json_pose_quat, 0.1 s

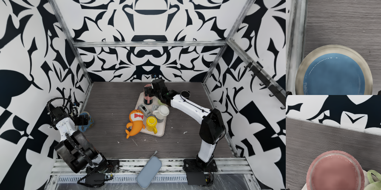R 461 -8 235, 81 26 -53, 29 -96 -2, 93. L 279 481 119, 59 0 -81, 1 -100 1, 93. Camera -126 63 885, 63 -1 -78, -1 -100 1
{"right": {"position": [0.461, -0.008, 0.235], "rotation": [0.081, -0.866, -0.125, -0.478], "gripper": 0.093}, "left": {"position": [0.279, 0.481, 0.119], "rotation": [0.002, 0.951, 0.007, 0.309], "gripper": 0.093}}

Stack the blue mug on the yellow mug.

{"right": {"position": [0.426, -0.065, 0.231], "rotation": [0.055, -0.892, -0.113, -0.434], "gripper": 0.094}, "left": {"position": [0.289, 0.482, 0.097], "rotation": [-0.001, 0.954, 0.010, 0.300]}}
